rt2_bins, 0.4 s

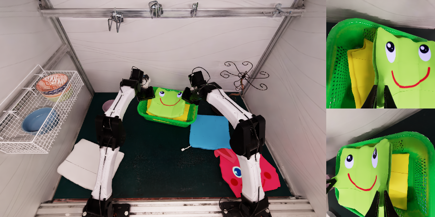R 539 -82 171, 55 26 -80, -23 -87 -44, 9. L 581 115 150, 43 -49 -76, -21 -87 44, 9. Camera -58 60 793, 64 -1 -77, -1 -100 0

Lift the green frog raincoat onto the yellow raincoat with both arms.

0 128 128 102 128 132 127 255 128 128 104 129 130 128 255
